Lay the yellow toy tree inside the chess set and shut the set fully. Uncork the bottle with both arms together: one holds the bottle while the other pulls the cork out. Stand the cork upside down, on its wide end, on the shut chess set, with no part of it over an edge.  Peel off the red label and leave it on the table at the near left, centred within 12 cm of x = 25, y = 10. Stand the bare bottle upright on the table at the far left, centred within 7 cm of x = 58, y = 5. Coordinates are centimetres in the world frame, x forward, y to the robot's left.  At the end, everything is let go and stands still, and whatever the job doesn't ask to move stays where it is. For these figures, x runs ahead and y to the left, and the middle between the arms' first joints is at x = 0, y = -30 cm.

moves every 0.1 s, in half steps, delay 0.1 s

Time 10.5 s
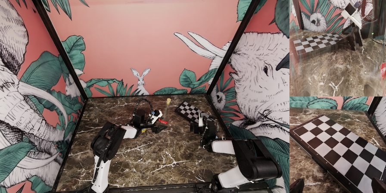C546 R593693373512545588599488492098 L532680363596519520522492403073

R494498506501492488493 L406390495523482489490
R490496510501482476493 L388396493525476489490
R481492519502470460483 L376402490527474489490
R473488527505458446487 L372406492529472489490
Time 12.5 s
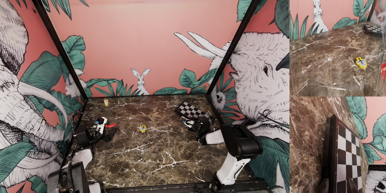C546 R581699384489545589539420545028 L448674355558526577581491442073

R499486512506498502500 L508438494528514503490
R500492508 L508438494528512503490
L506442496526512503490
R498504500 L506454498522510505490
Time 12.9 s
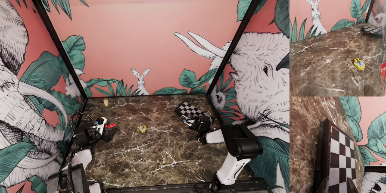C546 R581697386488541590540419543028 L448671354560523577579493440073

R498504498 L504472502514506503490
R500504500 L500484504506502502490
L498490506
L496494506
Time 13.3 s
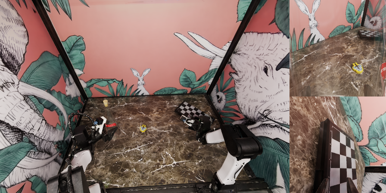C546 R581697386488542590540419543028 L449667353563518575577499436073

L496496506
L496500504
L498504502
L498506500
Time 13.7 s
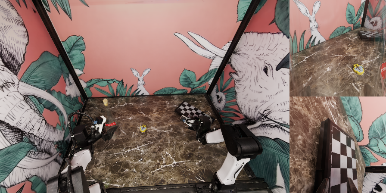C546 R581697386488542590540419543028 L449666354563517576577500436073

L498506500
L498506500
L498504500
L498504502
hold
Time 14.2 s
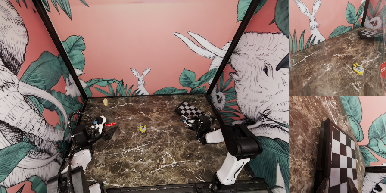C546 R581697386488542590540419543028 L449666354563518576577499436073

hold
hold
hold
hold
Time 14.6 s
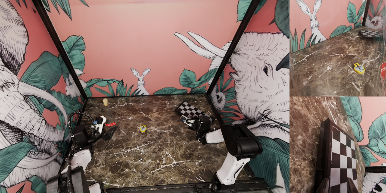C546 R581697386488542590540419543028 L449667354562518576578499437073

R498516496
R498534492500502500500
R500538494
R504532492
R510516496
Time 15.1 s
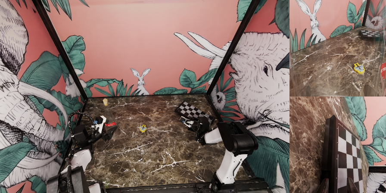C546 R581702386488543590540419544027 L449667354562518576578499437073

R510508500
R512510503
R514510505
R510504504
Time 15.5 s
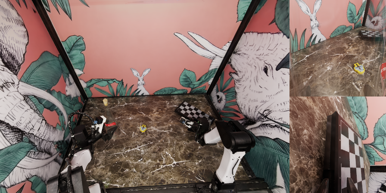C546 R582704386489543590540419543027 L449667354562518576578499437073

R504498504
R500496502
hold
hold
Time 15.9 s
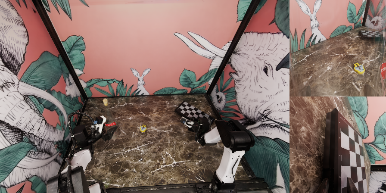C546 R583705387489542590540419543027 L449667354562518576578499437073

hold
R500500500502500498495
R500500500500500498495
R502502500500500498492
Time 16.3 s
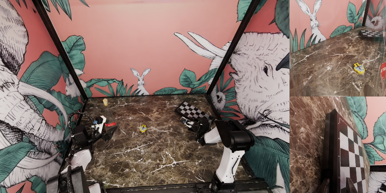C546 R583704387489542590540419542024 L449667354562518576578499437073

R502500498500500498492
R502496498500500500492
R502492498500500500493
R502480500498500502494
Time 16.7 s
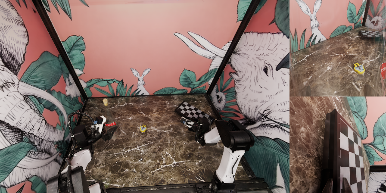C546 R583704387488542590540419543014 L449667354562518576578499437073

R504468502498502502495
R508450506494502506495
R511434511489502511495
R515424515481502521495
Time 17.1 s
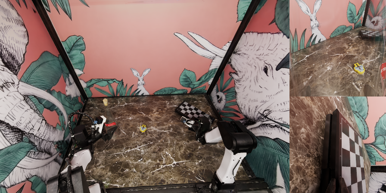C546 R583702387488544589541421545007 L449667354562518576578499437073

R517426517475500527495
R517432517466500534495
R517438515462500538500
R517440513458500542506
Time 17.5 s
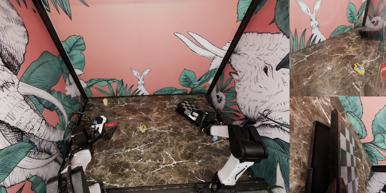C546 R587692392483552584550431553006 L449667354562518576578499437073

R516444509456500544500
R516448507454498544500
R514460507452498546500
R510476502452496546500
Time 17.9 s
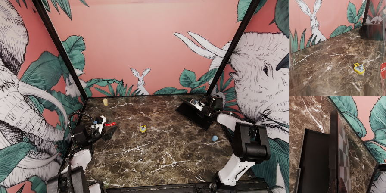C546 R593680398474561575561450562004 L449667354562518576578499437073

R506484500452496544500
R498492492460496538500
R491500484466496530500
R481506475475496523500
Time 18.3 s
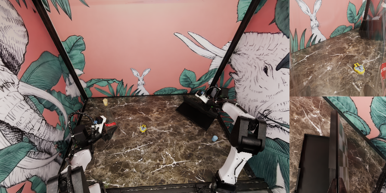C546 R598676404464567565567470568004 L449667354562518576578499437073

R479510471479498519500
R477510471481498517500
R477510473481498515500
R477510473483498515500
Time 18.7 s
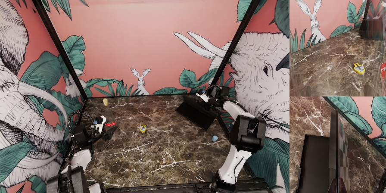C546 R599675404462568563568474569004 L449667354562518576578499437073

R479510473483498515500
R481512475485498513500
R483510479487498511500
R489508485490498508500
